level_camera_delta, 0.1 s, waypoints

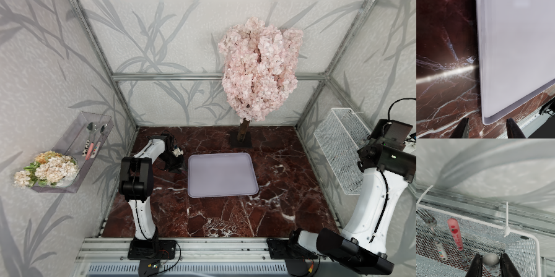R 594 493 307, 79 56 23, 28 0 -96, 17. L -140 821 454, 50 86 -13, 87 -50 6, 38. Camera 890, 0 77 64, 100 1 0

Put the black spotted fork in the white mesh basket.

R506502508508500502483 L500499500500500500499
